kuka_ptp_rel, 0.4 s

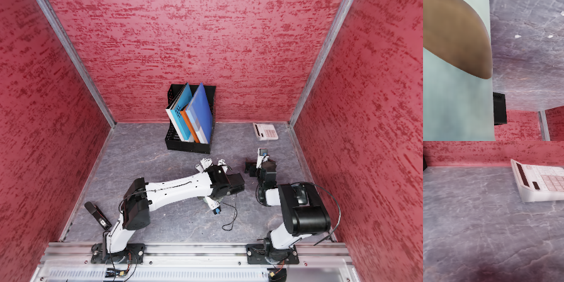R joints 3 90 21 49 2 2, 392 -292 101, 94 2 -34, 2 -100 0, 97. L joints -69 124 113 -86 -39 79, 241 -24 153, 56 32 -76, -50 87 0, 7. Camera -130 -68 882, 64 0 -77, 0 -100 0

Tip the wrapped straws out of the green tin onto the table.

L: PTP_REL {A1 0.19, A2 -0.10, A3 -0.20, A4 0.25, A5 0.02, A6 0.25}
L: GRIP(3.6)
